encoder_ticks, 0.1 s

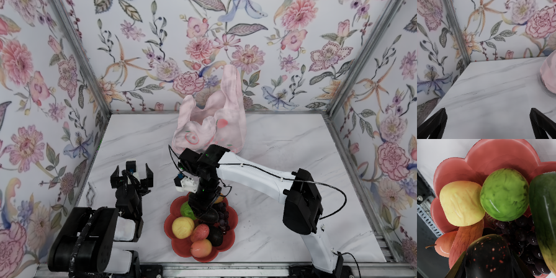R joints 58 124 113 -78 -16 0, 180 81 112, -25 17 -95, 81 -51 -30, 48. L joints -2 82 5 72 -15 9, 333 339 130, 97 23 -8, 21 -96 -18, 95. Camera -135 59 868, 64 0 -77, 0 -100 0
2711,3454,3334,1156,1865,2045,48,2026,2985,2107,2868,1879,2150,95

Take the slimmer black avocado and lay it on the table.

2684,3302,3173,1295,1846,1997,41,2052,2872,2075,2774,2053,2145,90
